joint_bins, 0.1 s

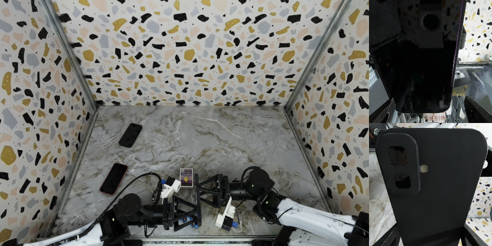R joints 46 63 20 42 -46 -89, 129 1 234, -2 100 -1, 1 1 100, 74. L joints -61 35 13 24 28 -91, 56 25 246, 0 -100 2, 0 2 100, 86. Camera -138 62 889, 65 -1 -76, 0 -100 1

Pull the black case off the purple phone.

128 128 128 128 128 128 137 128 128 128 128 128 128 237
